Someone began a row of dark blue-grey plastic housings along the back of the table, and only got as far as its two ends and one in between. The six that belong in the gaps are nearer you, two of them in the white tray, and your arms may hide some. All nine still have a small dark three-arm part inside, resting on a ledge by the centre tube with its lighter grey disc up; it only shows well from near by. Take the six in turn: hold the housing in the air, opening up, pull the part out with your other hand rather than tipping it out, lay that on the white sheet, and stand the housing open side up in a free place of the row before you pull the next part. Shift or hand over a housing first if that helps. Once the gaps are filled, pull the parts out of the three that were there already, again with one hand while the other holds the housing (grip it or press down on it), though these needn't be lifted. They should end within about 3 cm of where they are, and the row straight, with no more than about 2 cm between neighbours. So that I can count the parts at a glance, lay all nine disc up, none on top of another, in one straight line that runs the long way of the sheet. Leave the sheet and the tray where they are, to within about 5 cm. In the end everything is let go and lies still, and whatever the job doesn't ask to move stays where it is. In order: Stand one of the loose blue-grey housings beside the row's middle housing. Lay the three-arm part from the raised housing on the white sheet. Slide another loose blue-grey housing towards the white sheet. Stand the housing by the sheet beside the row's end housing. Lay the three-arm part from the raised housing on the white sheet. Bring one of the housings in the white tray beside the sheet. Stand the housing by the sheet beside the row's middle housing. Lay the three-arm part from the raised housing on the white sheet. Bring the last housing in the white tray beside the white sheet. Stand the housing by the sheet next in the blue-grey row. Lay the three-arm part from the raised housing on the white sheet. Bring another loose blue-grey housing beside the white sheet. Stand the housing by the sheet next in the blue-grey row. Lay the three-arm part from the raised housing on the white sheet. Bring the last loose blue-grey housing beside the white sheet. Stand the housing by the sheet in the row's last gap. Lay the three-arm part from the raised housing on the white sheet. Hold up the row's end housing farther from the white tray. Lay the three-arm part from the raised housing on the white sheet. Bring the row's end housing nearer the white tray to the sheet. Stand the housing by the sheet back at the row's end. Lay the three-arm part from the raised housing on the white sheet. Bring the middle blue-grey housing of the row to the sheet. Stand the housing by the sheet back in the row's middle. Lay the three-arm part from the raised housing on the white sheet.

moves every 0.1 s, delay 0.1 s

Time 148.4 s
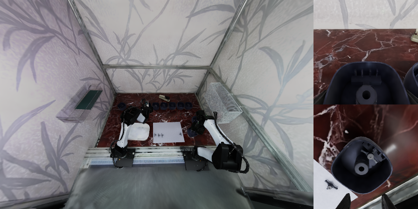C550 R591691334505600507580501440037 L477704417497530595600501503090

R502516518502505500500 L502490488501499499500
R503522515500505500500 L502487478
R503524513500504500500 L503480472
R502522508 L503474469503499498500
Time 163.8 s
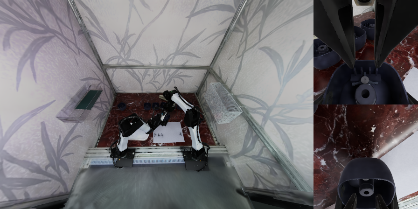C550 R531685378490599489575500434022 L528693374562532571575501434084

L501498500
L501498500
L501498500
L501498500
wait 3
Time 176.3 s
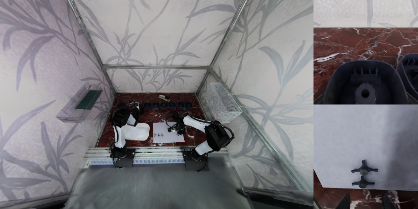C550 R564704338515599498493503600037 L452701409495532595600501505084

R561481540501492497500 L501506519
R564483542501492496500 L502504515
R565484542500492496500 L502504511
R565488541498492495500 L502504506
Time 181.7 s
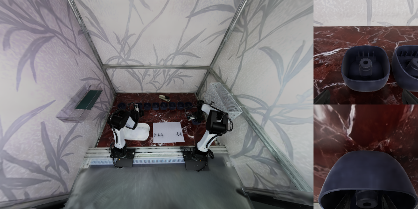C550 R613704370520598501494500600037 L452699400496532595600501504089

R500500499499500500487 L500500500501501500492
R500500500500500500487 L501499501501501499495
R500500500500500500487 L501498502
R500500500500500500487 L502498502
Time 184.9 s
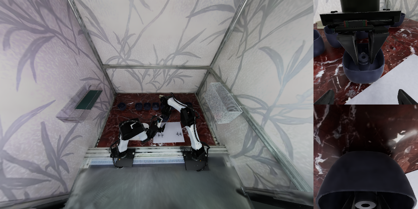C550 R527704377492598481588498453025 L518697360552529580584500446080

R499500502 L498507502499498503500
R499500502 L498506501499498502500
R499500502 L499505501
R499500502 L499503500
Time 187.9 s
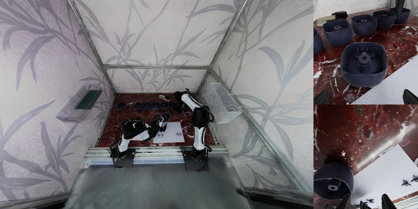C550 R553687378489598487574499433037 L520700363549531581585501448093

R502494500
R501497501
hold
R499500502
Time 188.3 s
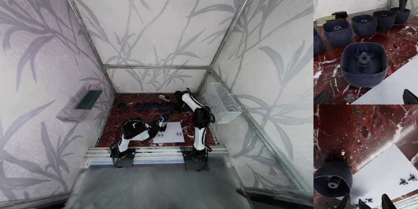C550 R554685377490599488574499433037 L520700363549531581585501448093

hold
hold
hold
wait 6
R499501500500500501485 L501500502
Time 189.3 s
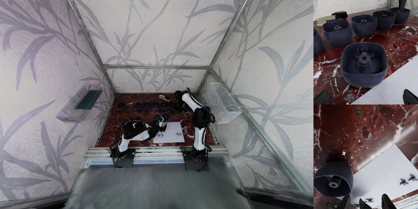C550 R554685378490599488574500433037 L520700363549531581585501448093

R499501501500500501485 L503500503500502500500
R499501500500500501491 L505503509
L507507513
L510512517
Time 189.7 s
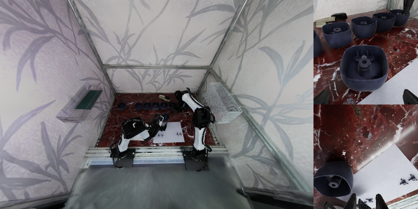C550 R554685378490599488574500433023 L521699365550530581585500448093

L511515519500502502500
L512513519500502502500
L513510519
L513506517
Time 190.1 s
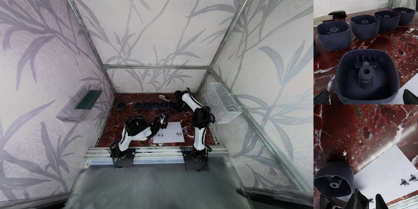C550 R554685378490599489574500433022 L524702372550531581585500448093

L513506515
L508507511
L505507507500500503500
L502507503
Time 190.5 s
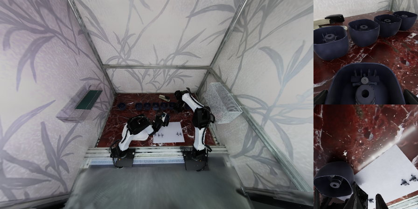C550 R554685378490599489574500433022 L528702378550529581585499447093

L501506500
L500506499
L499506499
L499505499
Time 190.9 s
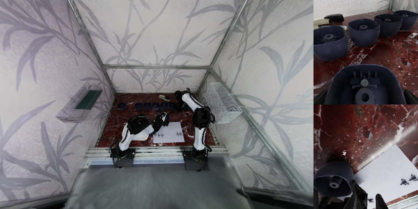C550 R554685378490599489574500433022 L528703379550530581585499447093

L499505499
L500504499
L500503499
hold
hold
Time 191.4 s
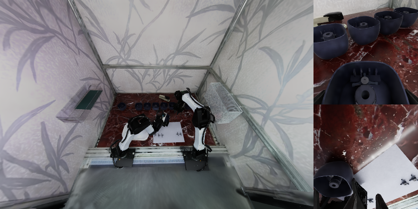C550 R554685378490599488574500433022 L528704378550531581585501447093

hold
hold
hold
hold
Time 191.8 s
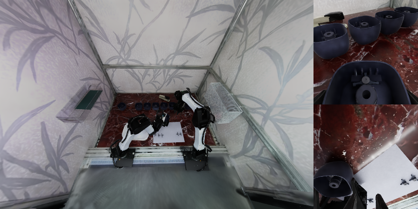C550 R554685378490599488574500433022 L528704379549531581585501448093

L500499500500500499494
L500499500500500499494
L500499500500500499487
L500499500500501499487
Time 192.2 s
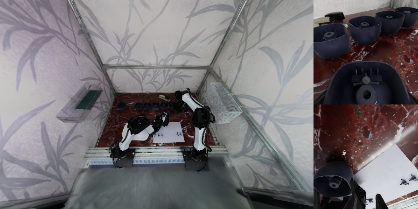C550 R554685378490599488574500433022 L528704379549531581585501448086

L500499500500500499487
L501500500500501499494
L501499499500501499494
R491500500499501499500 L502495499500502499494
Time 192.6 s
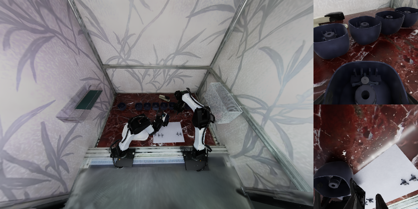C550 R554685378490599488574500433022 L528704379549531581585501448084

R481500499498502499500 L504490497500503499504
R464499501498502499500 L505484493500507500500
R448501504 L505477489499511500500
R446505504 L503472485499515500500
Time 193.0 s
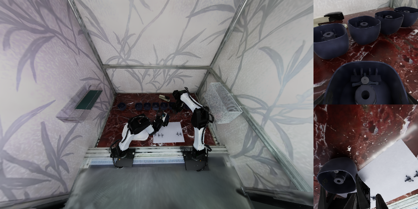C550 R548683378490599490574501433022 L528704378551532580584501446084

R452508502497501499500 L500468485500516500500
R471507499497501499500 L498471489501512499500
R484506498 L498476492501509499500
R493505497 L498483494501506499500
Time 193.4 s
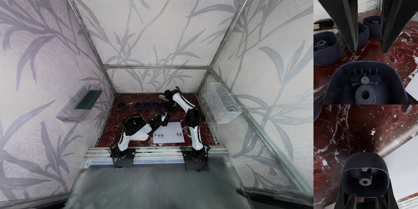C550 R532684379489599490575502434022 L528696375560532573577500436084

R496505498 L498487497501503499500
R497506499 L497488499
R497506499 L498487499
R497506499 L498487499
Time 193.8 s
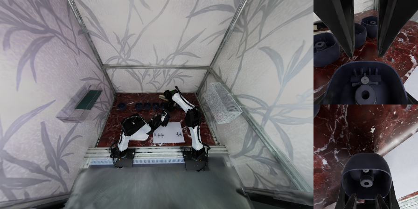C550 R532684379489599490574501433022 L528696374561532572576500435084

R497506499 L498487499
R497506499 L498487499
R497506500 L498488500
R498504500 L499492500
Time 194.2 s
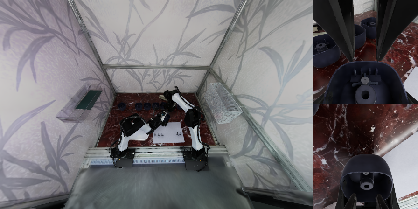C550 R532685378489599489574500433022 L528694374562531572576500435084

L499498500
L500501499
hold
hold
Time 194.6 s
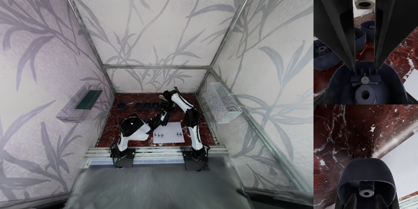C550 R531685378490599488574499433022 L528693374563531572575500434084

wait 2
R499501501502499500500
R498502502
R497507502503500501500
R497511502
R498515500
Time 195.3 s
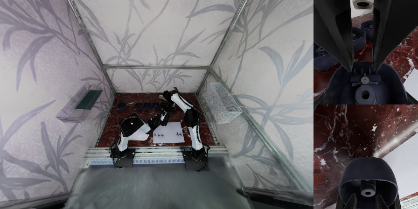C550 R531687378490599488575499434022 L528693374563531572575500434084

R498512501
R498510501503500501500
R499507502503500501500
R499503502503500501500
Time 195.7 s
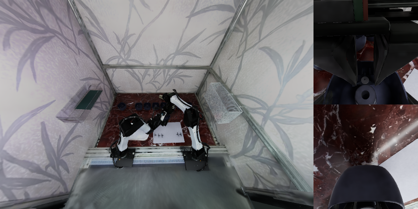C550 R531693377491599486575498433022 L528693374563531572575500434084

R501503501
R501502500
R501501500
R501498501 L501498500
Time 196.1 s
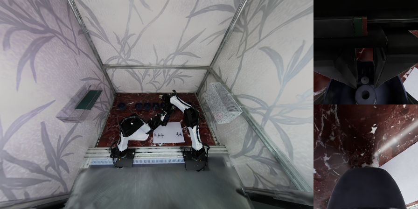C550 R530695377491599486575497434022 L528694374562532571575501434084

R502497502503500501500 L501498500
R502496502503500501500 L501497501
R502496502503500501500 L501497501
R502496502503500501500 L501497500
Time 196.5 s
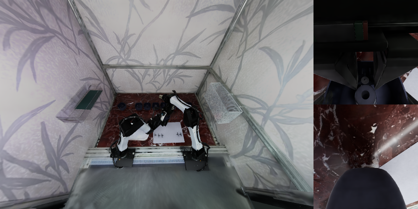C550 R530695376491599486575498434022 L528694374562532571575501434084

R502495503 L501497501
R502495502 L501497501
R501496502 L501497501
R501497501 L501498500
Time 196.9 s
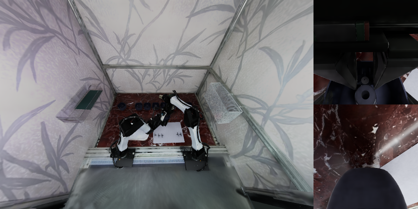C550 R530695377490599487575499434022 L528693374563531571575500434084

R501498501
hold
hold
R501499500500500499485
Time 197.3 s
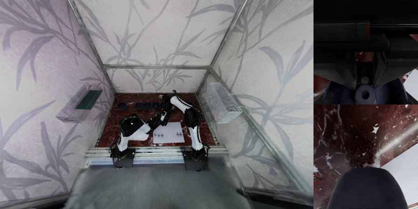C550 R530694377489599488575500434022 L528693374563531572575500434084

R501499500500500499485
R500499500500500500492
R500499500500500500492
R500499500500500500492
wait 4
R500499500500500500514
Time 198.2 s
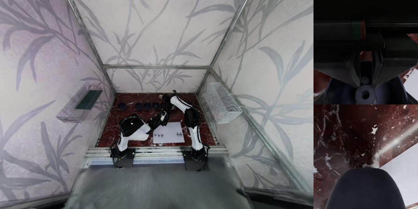C550 R530694377490599488575499434016 L528693374562531572575500434084

R500499500500500500507
hold
hold
R502499502
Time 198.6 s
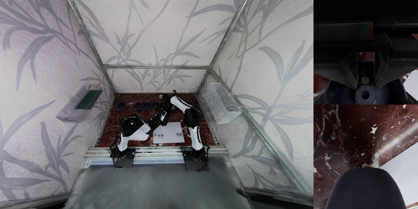C550 R530694377490599488575499434023 L528693374563530572575500434084

R504499503
R503499503
R503500502
R503500501
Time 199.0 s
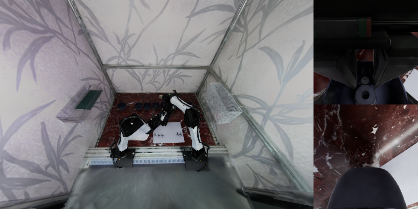C550 R530694377490599488575500434022 L528693374563530572575500434084

R503501501
R503501501
R503501501
R503501501
R502501501
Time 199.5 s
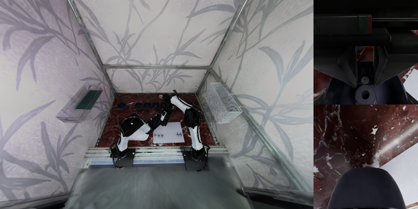C550 R531693377490599488575500434022 L528693374563530572575500434084

hold
hold
hold
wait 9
R500501501500501500485
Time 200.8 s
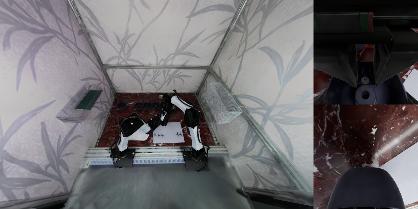C550 R531693377490599488575500434022 L528693374563530571575500434084

R500501501500501500485
R500501501500500500493
hold
hold
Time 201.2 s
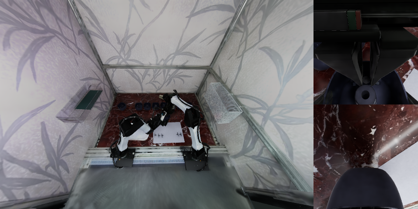C550 R531693377490599488575500434010 L528693374563531572575500434084

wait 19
R499499497
R499496494499500499500
R500488492498500499500 L500501501
R500480491 L500502501
R500474493 L500502500
R501472493 L500503499501501500500
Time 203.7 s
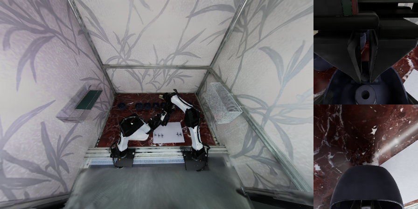C550 R531690378490599489575500434010 L528693374563530572575500434084

R503479495498499499500 L498502495501501499500
R505487497498497499500 L495501491
R509494496499488500500 L486500484501500499500
R511496493499479501500 L478495480
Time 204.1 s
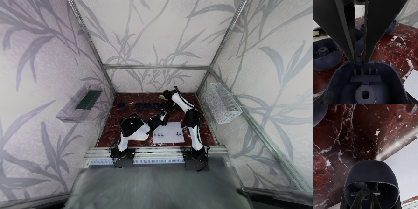C550 R531684381490599493576503435010 L527693373563530572575500434084

R511501481499462501500 L466484479501497499500
R511506470499447500500 L457472483501495499500
R511508457499435500500 L446470489501492500500
R510502454502428502500 L437478493498490503500
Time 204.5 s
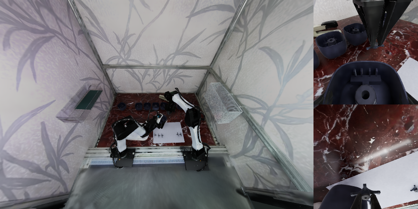C550 R538691376498599487596498471010 L515687365562529573576500435084

R508498453503425504500 L430490503497487504500
R505499453503424504500 L429497508496485504500
R506503454502424503500 L429504515497485503500
R507506454502424502500 L430508518497485503500
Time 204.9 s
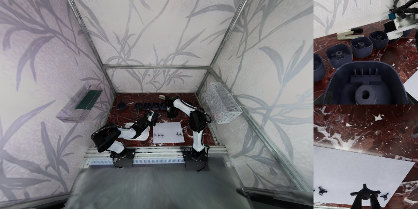C550 R542693363506599488594498533010 L495680368551528582585500447084

R508508454501425502500 L430509521497485502500
R507508454500426502500 L433508520498486502500
R506511456500430502500 L434504521500486501500
R506515456499435502500 L435502522501487501500
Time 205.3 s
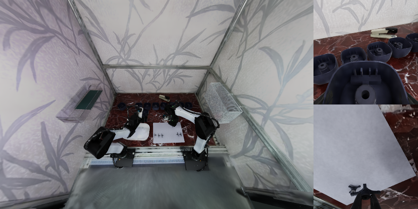C550 R547698349514599495548497587010 L470680378531528591595499468084

R505518462498450502500 L438503526503487501500
R503519469498463502500 L442504531505488500500
R500518479498478503500 L448514537504489500500
R499517483498489503500 L450515543505490500500
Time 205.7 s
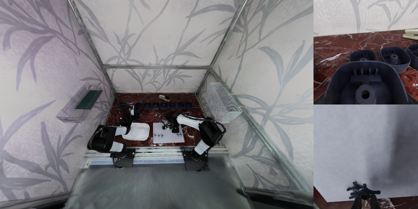C550 R550704339516599501502498600010 L446685386511531595599500488084

R499512486498495503500 L456515544506491501500
R499509486497497502500 L460516542505492501500
R500507485496498501500 L472512531505495501500
R501506484496498501500 L480508522504497501500
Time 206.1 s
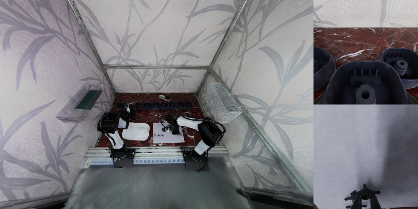C550 R550708339515599504497496600010 L431695399498533594600499502084

R502506482495498500500 L491501512503499501500
R503505481494498499500 L497498506
R502503482494498500500 L499497504
R502503483494498500500 L500498502
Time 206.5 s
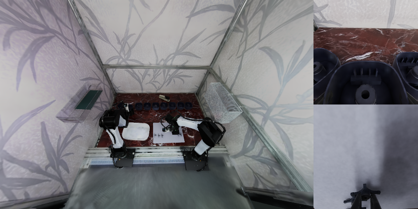C550 R550709339514599505497496600010 L427697402495532595600499505084

R502503483494499500500 L500498502
R502503483494499500500 L500499502
R502503484495499500500 L500499502
R501501487496499500500
R500499491497500500500
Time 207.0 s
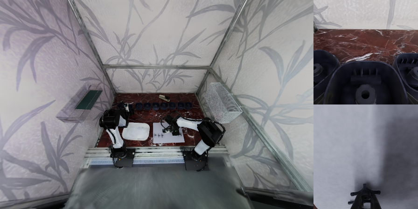C550 R550710336515599502495498600010 L427697403496531595600500505084

R499498496
R500498498
R499498500
R499498501
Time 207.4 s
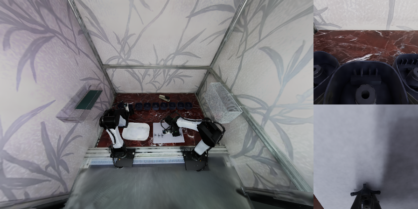C550 R551710334516599500495501600010 L427696403496530595600500504084

R499498501
R499498502
R499499502
hold
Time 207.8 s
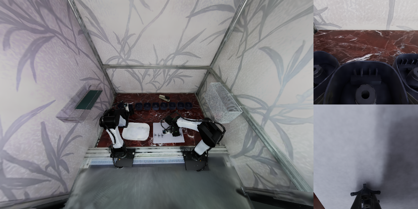C550 R550710334515599500495501600010 L427696403496530595600500504084

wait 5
R500499501500500501540
R499499501500500501540
R499499501500500501540
R499499501500500501540
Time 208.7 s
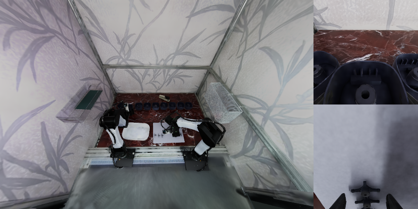C550 R550710334515599500495501600057 L427696403496530595600500504084

R500494499500500501536 L501501503
R500489498499500501517 L502502505501501500500
R501482503499502505500 L502507511
R503479508498505509500 L502511515
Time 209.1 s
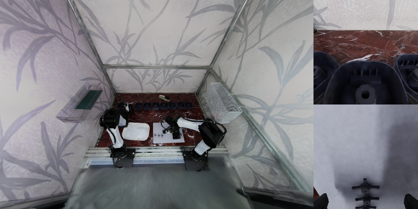C550 R550708334514599500495500600092 L427697404496530595600500504084

R509481522499513517500 L502511519
R514485533500519524500 L502508521501501500500
R521490544504524530500 L503504521
R522492553509527534500 L503503519
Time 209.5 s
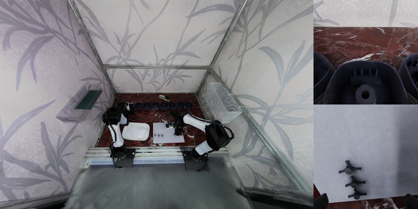C550 R555702342497600500515501599092 L426702410496531595600500504084

R525494557514528535500 L503505514
R526495557517529534500 L503508509
R527493559521529532500 L503507505
R529488564525530531500 L504506502
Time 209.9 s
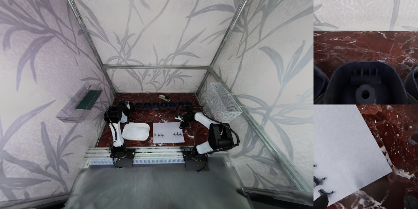C550 R569700358470594517550500587092 L426703415496529596600500504084

R533484567530532529500 L504505500
R537481569533533527500 L504505499
R540478568536534524500 L503504499
R543473569539534522500 L503503499
